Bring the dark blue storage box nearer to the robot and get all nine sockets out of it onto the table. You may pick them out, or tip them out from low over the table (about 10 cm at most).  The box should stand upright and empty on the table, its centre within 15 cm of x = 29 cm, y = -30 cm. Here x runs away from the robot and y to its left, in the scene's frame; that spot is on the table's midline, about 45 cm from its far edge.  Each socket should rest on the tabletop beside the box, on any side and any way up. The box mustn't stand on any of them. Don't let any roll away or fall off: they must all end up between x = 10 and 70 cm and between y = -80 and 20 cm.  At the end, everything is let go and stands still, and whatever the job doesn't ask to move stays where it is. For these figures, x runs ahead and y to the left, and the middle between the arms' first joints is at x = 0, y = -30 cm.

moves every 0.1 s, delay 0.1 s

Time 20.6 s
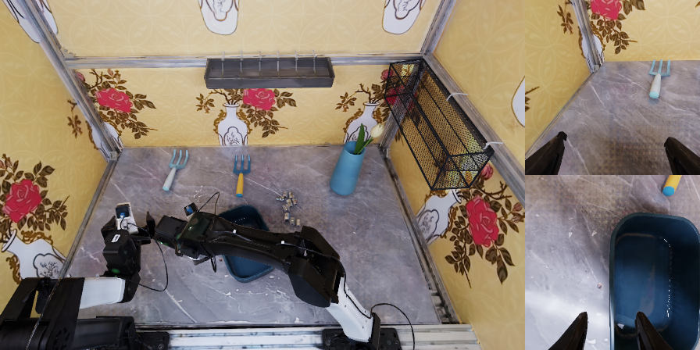C550 R462686344502588547589477540046 L396686369470521593595515528092

R497483499502501504500
R499487499501501503500
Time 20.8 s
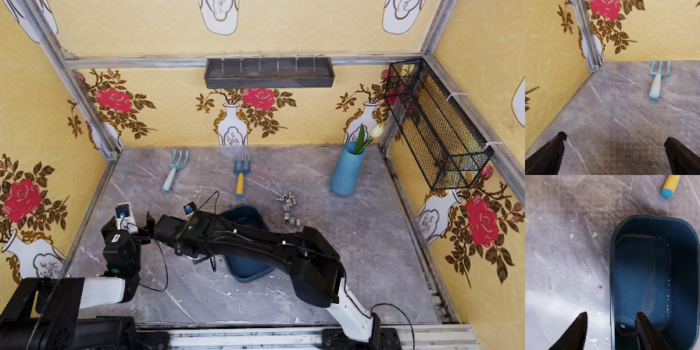C550 R461684344500588548589478540046 L396686369470521593595515528092

R499493500
hold
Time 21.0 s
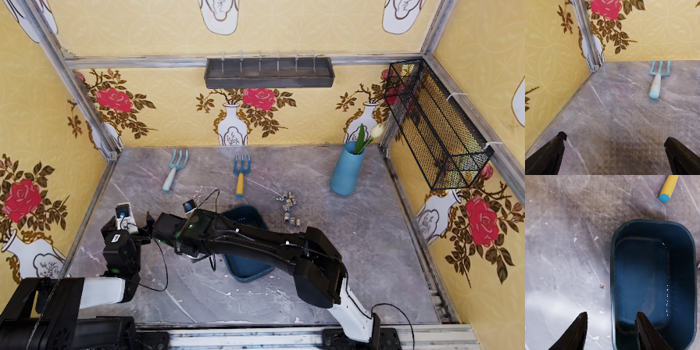C550 R461682344499587549590479539046 L396686369470521593595515528092

R500502500
R500502500
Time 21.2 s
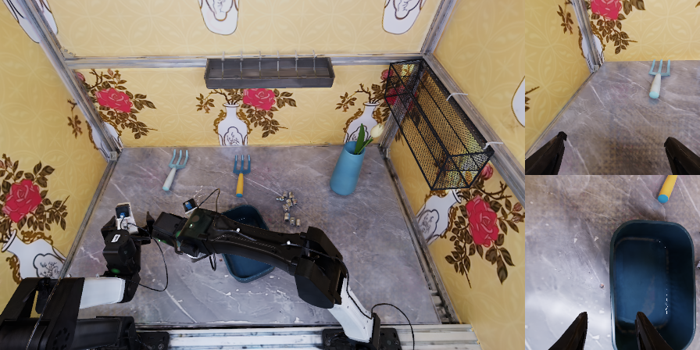C550 R461682344499587549590479539046 L396686369470521593595515528092

R500502500
R499502500
